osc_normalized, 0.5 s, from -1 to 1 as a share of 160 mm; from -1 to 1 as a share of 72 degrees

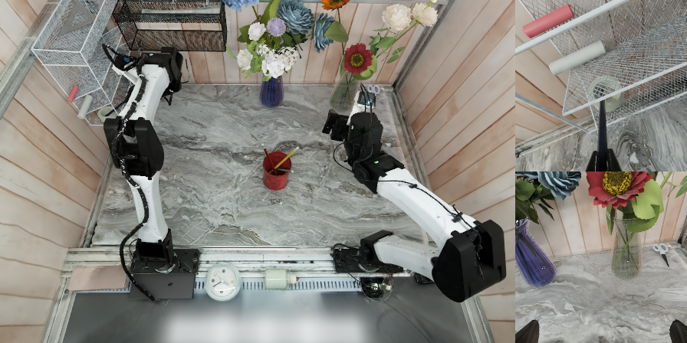R 367 -236 252, 95 -8 -30, -11 -99 -10, 94. L 446 424 236, 11 86 -50, 91 -29 -30, 6. Camera -158 26 881, 48 0 -88, 0 -100 0

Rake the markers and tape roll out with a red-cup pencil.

[0.000, 0.000, 0.000, 0.000, 0.000, 0.000, -1.00, -0.008, -0.003, 0.006, 0.000, 0.004, 0.000, 1.00]
